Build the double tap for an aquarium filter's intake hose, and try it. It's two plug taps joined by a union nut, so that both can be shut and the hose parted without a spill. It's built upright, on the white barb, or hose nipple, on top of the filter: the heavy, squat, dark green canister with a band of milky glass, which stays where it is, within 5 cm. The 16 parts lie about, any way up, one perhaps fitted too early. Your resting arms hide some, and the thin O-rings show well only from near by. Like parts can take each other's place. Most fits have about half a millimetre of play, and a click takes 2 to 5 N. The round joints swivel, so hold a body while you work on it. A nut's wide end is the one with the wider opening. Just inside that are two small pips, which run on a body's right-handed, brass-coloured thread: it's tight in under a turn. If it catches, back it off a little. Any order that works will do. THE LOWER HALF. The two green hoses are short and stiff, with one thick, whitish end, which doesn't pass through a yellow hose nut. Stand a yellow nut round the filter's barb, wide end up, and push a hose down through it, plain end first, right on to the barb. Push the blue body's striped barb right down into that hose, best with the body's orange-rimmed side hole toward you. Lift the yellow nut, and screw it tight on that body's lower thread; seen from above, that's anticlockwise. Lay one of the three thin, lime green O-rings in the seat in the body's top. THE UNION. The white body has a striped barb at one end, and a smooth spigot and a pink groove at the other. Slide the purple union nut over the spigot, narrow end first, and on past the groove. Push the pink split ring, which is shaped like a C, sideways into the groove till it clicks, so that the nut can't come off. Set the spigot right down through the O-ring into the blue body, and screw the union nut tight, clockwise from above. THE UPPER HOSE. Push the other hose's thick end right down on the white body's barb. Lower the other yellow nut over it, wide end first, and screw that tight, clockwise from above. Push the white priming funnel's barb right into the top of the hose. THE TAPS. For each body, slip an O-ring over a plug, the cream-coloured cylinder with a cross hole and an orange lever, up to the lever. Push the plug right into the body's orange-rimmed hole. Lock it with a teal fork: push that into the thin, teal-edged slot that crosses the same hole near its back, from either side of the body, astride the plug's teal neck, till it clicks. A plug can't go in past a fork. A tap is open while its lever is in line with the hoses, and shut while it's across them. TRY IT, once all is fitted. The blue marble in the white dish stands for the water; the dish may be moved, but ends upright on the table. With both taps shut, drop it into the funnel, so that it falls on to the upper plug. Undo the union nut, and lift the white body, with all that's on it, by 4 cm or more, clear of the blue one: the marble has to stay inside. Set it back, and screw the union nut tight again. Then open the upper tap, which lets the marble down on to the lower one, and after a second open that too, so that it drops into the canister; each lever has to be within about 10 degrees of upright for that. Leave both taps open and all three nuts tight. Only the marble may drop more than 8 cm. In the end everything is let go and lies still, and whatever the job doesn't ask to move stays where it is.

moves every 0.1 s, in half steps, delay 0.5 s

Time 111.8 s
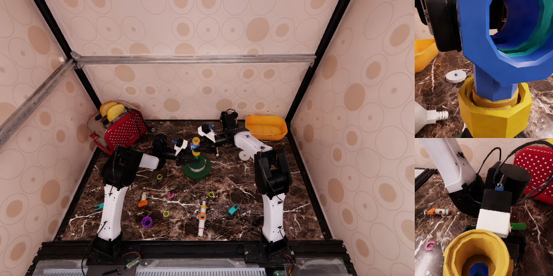C550 R485672381404526489489500599031 L489693382599504491491500400028

R497502508
R497502508 L500488500497500501500
R497502508 L500476500495500502500
R497502508 L500460500
R497502508 L501440498
R497502508 L501424498508500496500
R497502508 L500412500515500495500
R493496519501512498490 L502418507519490494500
R491492531503522499490 L504426512521480495500
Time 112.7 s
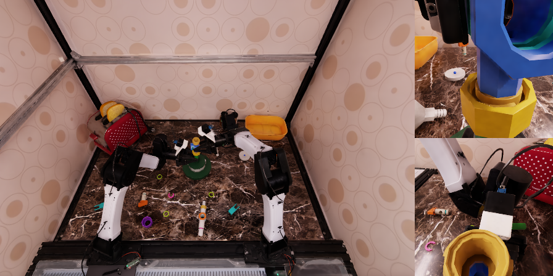C550 R485672381404526489489500599031 L489694382599504490491496401028

R491490531503534499490 L504424514522468493500
R491486533503544499490 L503420516524460491500
R491488533501550498490 L500420517527454490500
R495488532498550499490 L503418516527454490500
R495488532497552501490 L505418517529454489500
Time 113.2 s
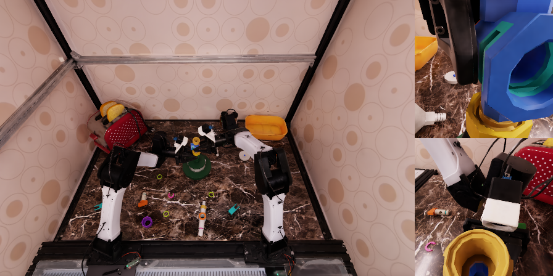C550 R485672381404526490490501599031 L489689382599505491492493401028

R498488531497552501490 L505418517529454489500
R500490530499552502490 L504416518529452489500
R501490528499550502490 L502414520527452488500
R503490527499550504490 L498412518527452488500
R503490527499550504490 L496410518528450486500
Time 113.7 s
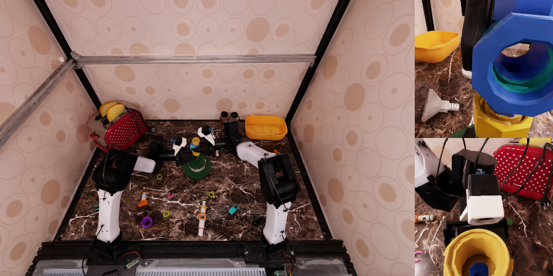C550 R485672382404526511512500599031 L488689383599508514515492401028

R504490525501550504490 L494408517528450486500
R507490523501550503490 L494406517529450485500
R505492521501548503490 L493408514528452486500
R506492519501546503490 L492410512526454486500
R500494511501534503490 L496424505523464489500
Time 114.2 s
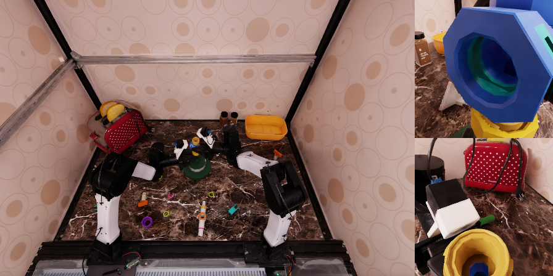C550 R485672383409527533534501594031 L488690384593510534535493407028

R495496502499524502490 L499436497518474490500
R495496502499516502490 L496436499518482490540
R497496501499510504490 L494436498518488490540
R497496501499506504490 L495438496518492490523
R496496501 L496448494515494493500
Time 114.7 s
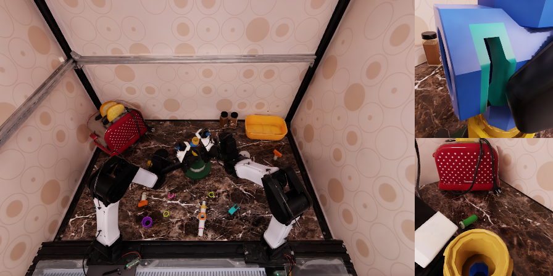C550 R485672384421527555557502582031 L489690384581513557558496418028

R496496501 L498454493513496492500
R496496501 L499456491513498494500
R496496501 L499460491511498493500
R496496501 L500472494508498496500
R496496501 L499490497
